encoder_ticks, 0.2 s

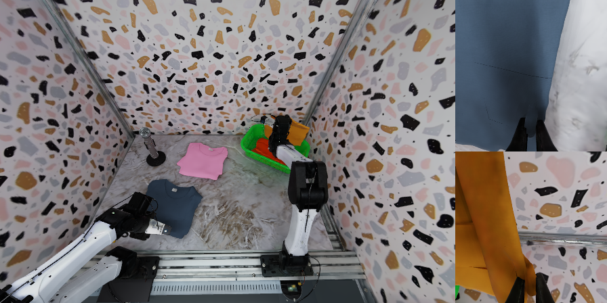R joints 0 120 89 28 31 -90, 608 -386 275, 86 -51 -4, 6 1 100, 9. L joints -17 53 26 -50 -2 84, 149 260 42, 20 -4 -98, -96 20 -21, 9. Camera -56 -59 798, 64 -2 -77, -1 -100 1
2051,3411,3055,2370,2402,1019,9,1850,2657,2340,1473,2030,3008,9

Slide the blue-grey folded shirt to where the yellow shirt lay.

2066,3378,2976,2372,2410,1053,0,1651,2664,2351,1459,1980,2773,0
